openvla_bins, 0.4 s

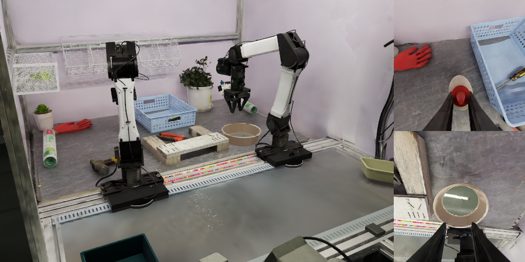R 173 -97 1434, 0 93 37, 81 -22 54, 45. L -332 -127 1481, -23 39 89, 95 -13 30, 26. Camera 587, 0 -93 -38

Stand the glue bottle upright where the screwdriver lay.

128 128 128 128 128 128 122 128 128 128 128 128 128 0
